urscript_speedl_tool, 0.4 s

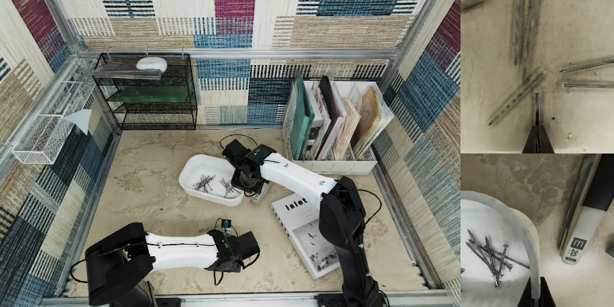R 55 786 476, -4 96 27, 94 13 -32, 5. L -17 871 249, 1 97 25, 100 1 -8, 2. Camera 886, 0 78 62, 100 0 0

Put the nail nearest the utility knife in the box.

speedl(in_tool([0.000, 0.000, 0.000, 0.00, 0.00, 0.00]), a=5) # right
rq_move(255) # right
speedl(in_tool([0.028, -0.004, -0.114, 0.01, 0.00, 0.01]), a=5) # left
rq_move(255) # left
